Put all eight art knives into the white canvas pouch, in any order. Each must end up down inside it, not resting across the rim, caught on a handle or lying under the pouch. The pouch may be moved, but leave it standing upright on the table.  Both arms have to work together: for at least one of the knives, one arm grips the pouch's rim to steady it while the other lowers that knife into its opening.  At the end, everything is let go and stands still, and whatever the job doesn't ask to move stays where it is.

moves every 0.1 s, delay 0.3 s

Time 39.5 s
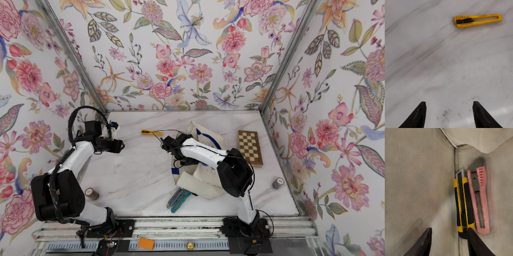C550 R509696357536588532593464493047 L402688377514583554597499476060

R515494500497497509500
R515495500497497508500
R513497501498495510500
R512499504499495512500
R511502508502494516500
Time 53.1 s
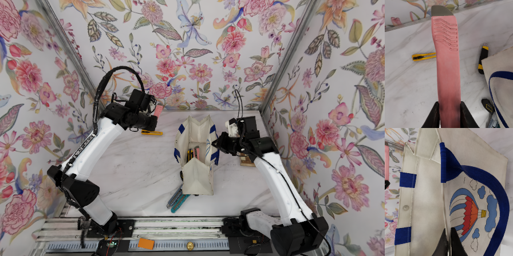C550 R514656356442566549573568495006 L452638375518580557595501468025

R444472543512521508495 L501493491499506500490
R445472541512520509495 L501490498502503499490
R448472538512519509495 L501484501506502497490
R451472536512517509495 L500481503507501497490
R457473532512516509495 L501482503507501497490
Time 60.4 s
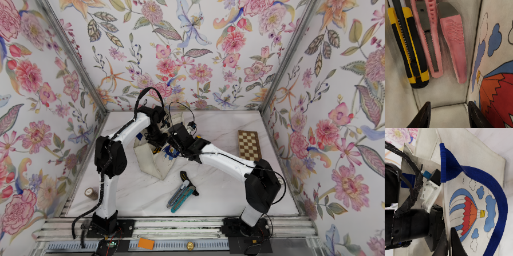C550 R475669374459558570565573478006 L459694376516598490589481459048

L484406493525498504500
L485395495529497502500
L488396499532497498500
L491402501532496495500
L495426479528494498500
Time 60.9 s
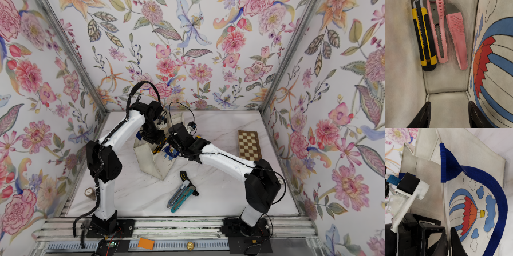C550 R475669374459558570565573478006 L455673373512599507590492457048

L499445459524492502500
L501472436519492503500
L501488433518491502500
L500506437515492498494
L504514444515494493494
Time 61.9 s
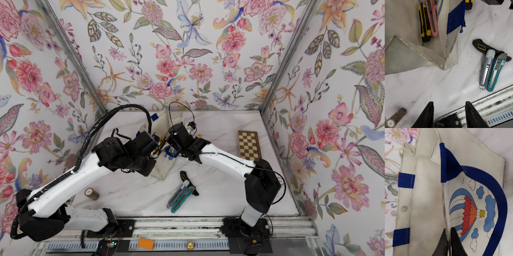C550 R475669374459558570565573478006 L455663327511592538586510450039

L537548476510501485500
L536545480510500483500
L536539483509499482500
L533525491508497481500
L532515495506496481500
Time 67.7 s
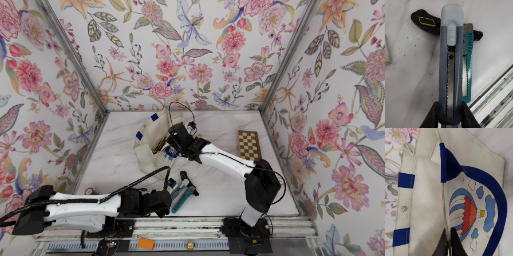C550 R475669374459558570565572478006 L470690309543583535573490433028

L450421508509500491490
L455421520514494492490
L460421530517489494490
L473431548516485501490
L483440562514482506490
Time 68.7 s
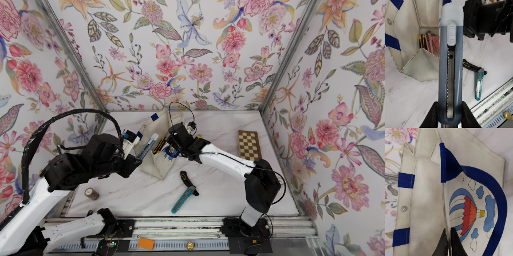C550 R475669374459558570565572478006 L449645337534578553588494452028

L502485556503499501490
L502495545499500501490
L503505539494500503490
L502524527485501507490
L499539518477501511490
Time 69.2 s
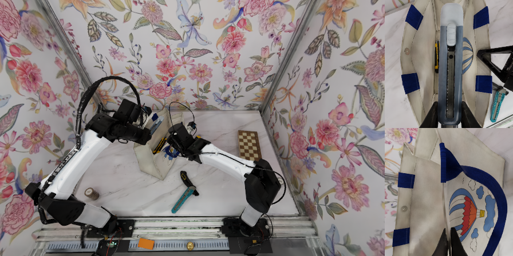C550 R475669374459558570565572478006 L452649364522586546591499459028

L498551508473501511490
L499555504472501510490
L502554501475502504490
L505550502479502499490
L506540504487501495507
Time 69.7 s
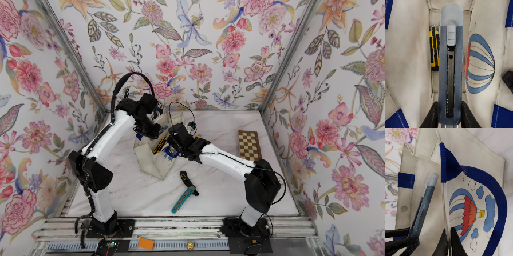C550 R475669374459558570565572478006 L456674373510599508591494458028

L507531508494501493500
L506524511500501494500
L506522515503501494500
L504513515504500496500
L501504513505500498500
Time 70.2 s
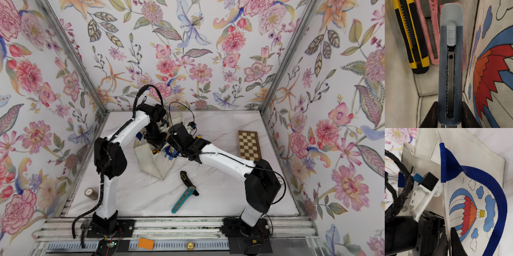C550 R475669374459558570565572478006 L458691373513598488590483460028

L498498511505500499520
L497496508504500500520
L496496507504500500512
L501496504503500500500
L500496504503500500500
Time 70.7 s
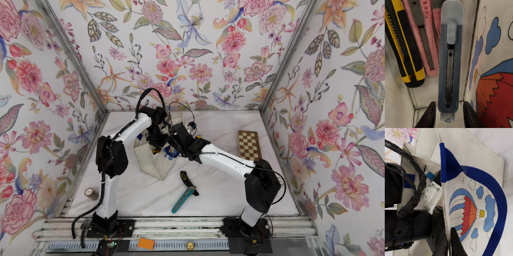C550 R475669374459558570565572478006 L459695376516598489590480460047

L499496502
L498496502
L498496501
L498496501
L498497501
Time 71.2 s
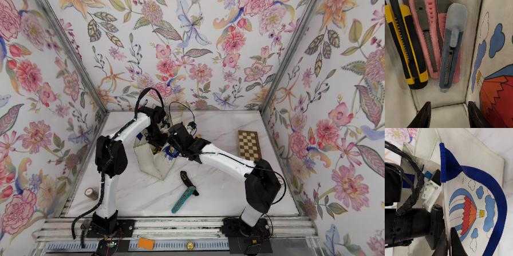C550 R475669374459558570565572478006 L459695376517598490589480460048

L498497500
L499497500
L499497500
L499497500
L500497500
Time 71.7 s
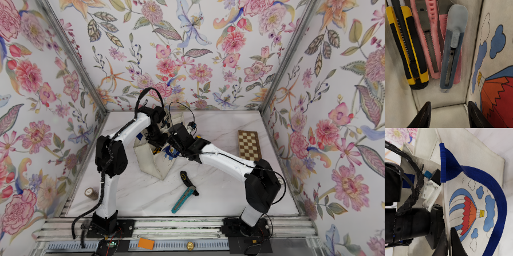C550 R475669374459558570565572478006 L459695377517598490590481460048

L500498500
hold
hold
hold
L496487497503500502500
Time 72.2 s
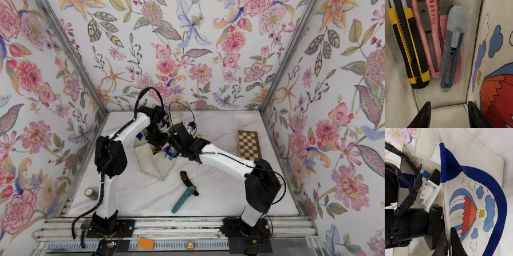C550 R475669374459558570565572478006 L459694377517598491590481460048

L492474495506500503500
L487451491511499505500
L484435487514499506500
L483423488518498506500
L484416491522497504500
L489415497525497499500
L494416501528497495500
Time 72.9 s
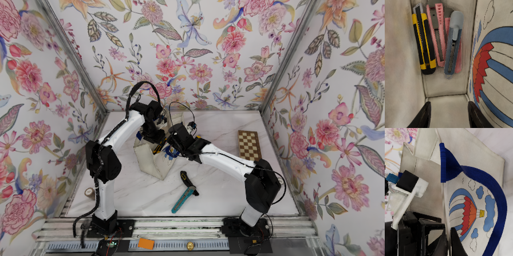C550 R475669374459558570565572478006 L455672373513599510590492457048

L498443477522493498500
L501469451515488502500
L504498431508488503500
L505511432508487501500
L506526439507490498500
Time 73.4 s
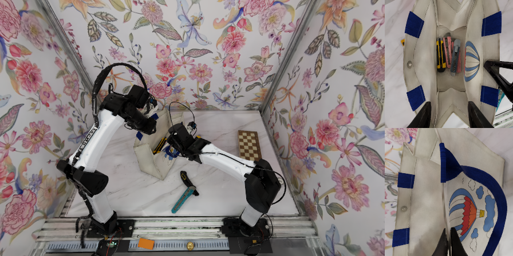C550 R475669374459558570565572478006 L454646360514592537591503458048

L512533445507493494500
L522540451507499492500
L530544456506502490500
L537549462506505491500
L541553466506507491500
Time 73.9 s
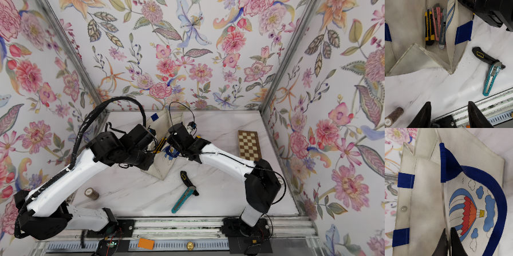C550 R475669374459558570565572478006 L456660327515590540589505456048

L544556469507508492500
L544557470508508493500
L543553473508506491500
L542551476508504490500
L536539483506501489500
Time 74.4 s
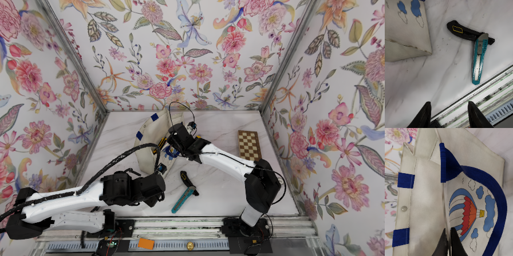C550 R475669374459558570565572478006 L466685307524589539579506439048

L532528489504499489500
L525512497503497489500
L518504502503497492500
L511501504503497495500
L507501504503497498500
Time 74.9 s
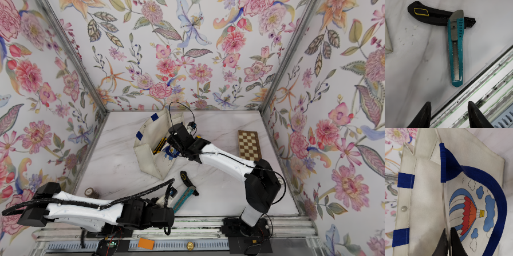C550 R475669374459558570565572478006 L475699299533585541575502434048

L504503504502498499500
L503503503
L503503503
L502502502
L500502501
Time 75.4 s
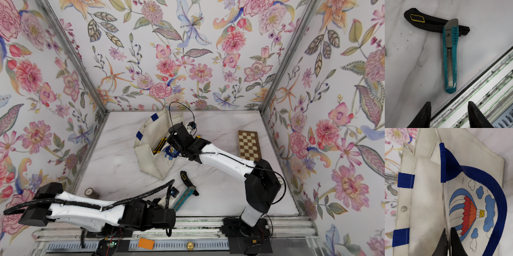C550 R475669374459558570565572478006 L477699300535583542576500435048

L500500501
hold
hold
L505511504500499501500
L510522508500497501500
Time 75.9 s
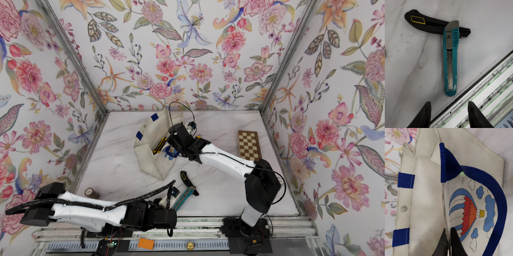C550 R475669374459558570565572478006 L477699300535583543577501436048

L512534511
L513537513
L514529510500500497500
L515522507500501495500
L515516505500502495500
L513516505499502496500
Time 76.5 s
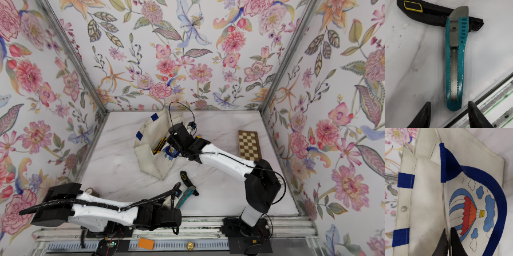C550 R475669374459558570565572478006 L478713304529584545579505439048

L510510503499502497495
L506506501499502498495
L501506498499503501500
L499506498498503502500
L498506498498503503500
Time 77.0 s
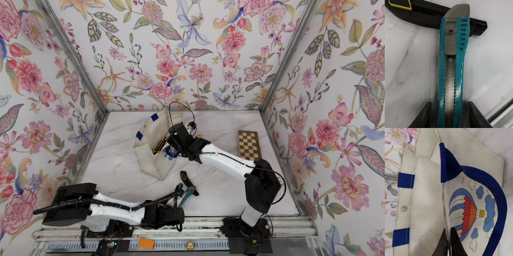C550 R475669374459558570565572478006 L483717306534582546580501440043

L498506498498502503500
L497506498498502503460
L497505498498501503460
L496505497498501503475
L496505497498501503475
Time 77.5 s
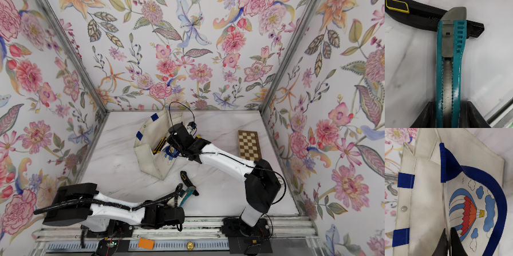C550 R475669374459558570565572478006 L483717306535581547579501439027

L496505497498501503475
L496505497498501503490
L496505497498501503490
L496505497498501503490
L496505497498501503490
L496505497498501503490
L496505497498501503490
L496505497498501503490
L496505497498501503490
L496505497498501503490
L496505497498501503490
L496505497498501503490
L496505497498501503490
L496505497498501503490
L496491497498501503490
L496477496498501503490
L489453495496503501490
L483432494495504498490
L474414499495504492490
L466409502495503490490
L454414506497502490490
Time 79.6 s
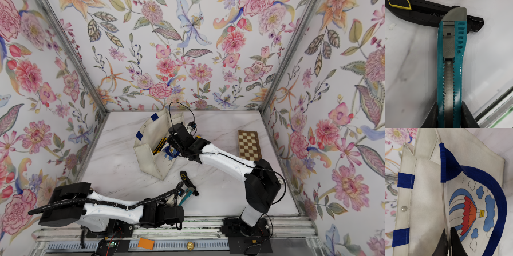C550 R475669374459558570565572478006 L480709304533585541577500437026

L448420506498501491490
L446423510501498490490
L446423513504496490490
L450423522508491491490
L453422528511488492490
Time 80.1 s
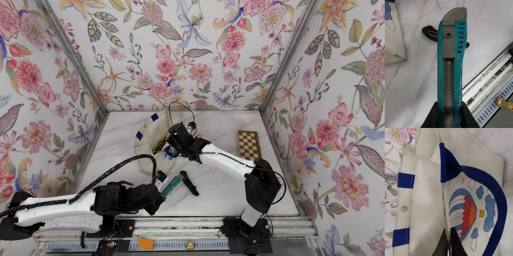C550 R475669374459558570565572478006 L463673308548580536577482439026

L465429544513484498490
L475435556513483504490
L490453570509486511490
L499466579506489514490
L504481582503496513490
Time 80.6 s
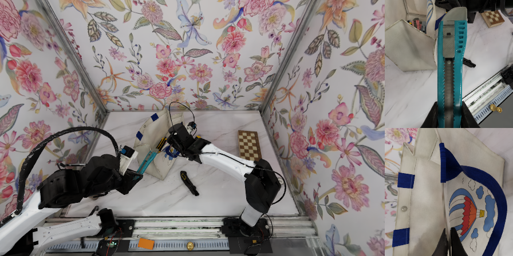C550 R475669374459558570565572478006 L448648322543573553587482455026

L506485581502500511490
L508487571503505507490
L510484561505507503490
L510492548501508502490
L510501541498507503490
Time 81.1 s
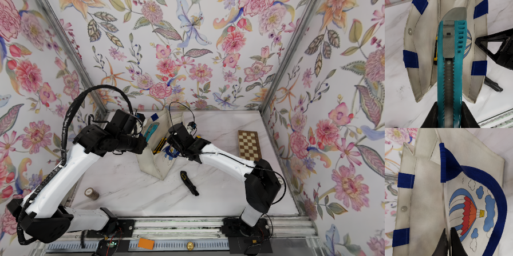C550 R475669374459558570565572478006 L449648357519584550594499466026

L509520528488506506490
L507536516481504509490
L502549509477502513490
L498555505476500517490
L492555505481499520490
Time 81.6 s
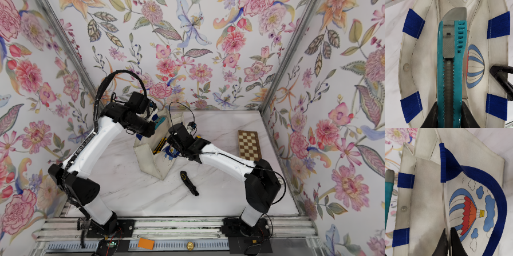C550 R475669374459558570565572478006 L454658373515593534591500459026

L488553507486498522490
L489542508494499519507
L492532512501499515500
L496521514506500511500
L499519516508499508500
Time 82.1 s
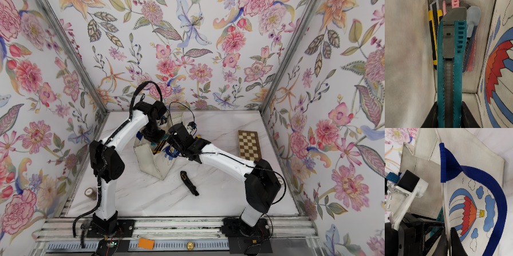C550 R475669374459558570565572478006 L452688376491600500590508458027

L500510516508499506500
L500503513508498504500
L501496510508498503522
L500493508507498502522
L501491506506499502513
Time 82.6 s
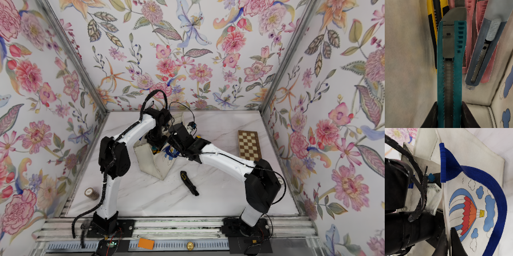C550 R475669374459558570565572478006 L451696378485599501589514457031

L499491506506499502500
L499491505505499502500
L499492504504499501500
L500492503503499500500
L500493502
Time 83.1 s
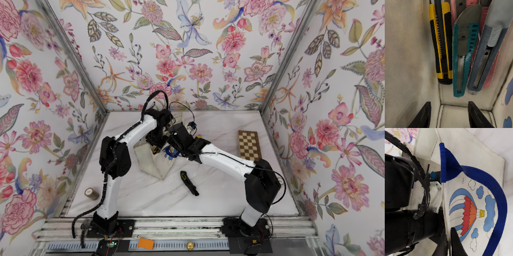C550 R475669374459558570565572478006 L452696379483598504589517458048

L501493502
L501493501
L501493501
L501495500
L501497500
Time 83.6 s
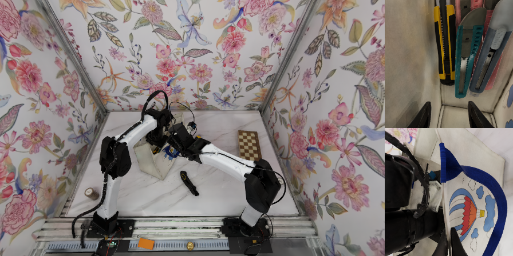C550 R475669374459558570565572478006 L451696380482598505589519459048

hold
hold
hold
hold
hold
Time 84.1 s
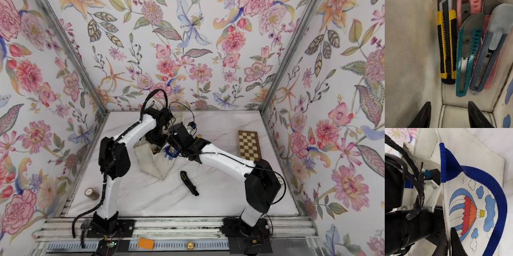C550 R475669374459558570565572478006 L451694380483598507589518459048

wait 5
L501488495501501496500
L502475492502501493500
L503451487505501487500
L504433483508502483500
L504420484512502481500
L503414487514503480500
L502415493518503482500
L502418497520503485500
